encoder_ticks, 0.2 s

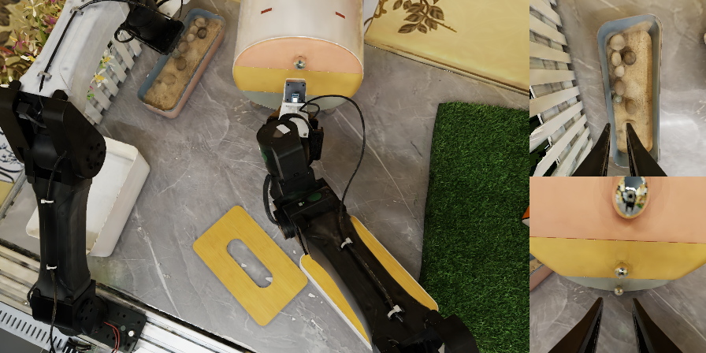R joints 47 126 89 7 26 14, 468 87 122, 86 27 -44, 31 -95 2, 40. L joints 8 143 140 -73 -1 19, 532 386 96, 24 6 -97, -17 -98 -10, 20. Camera 162 13 742, 27 12 -96, 37 -93 -1
2583,3484,3065,2122,2348,2202,40,2137,3670,3645,1213,2038,2265,20

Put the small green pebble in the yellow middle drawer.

2585,3472,3067,2116,2353,2210,40,2137,3667,3644,1219,2037,2266,19
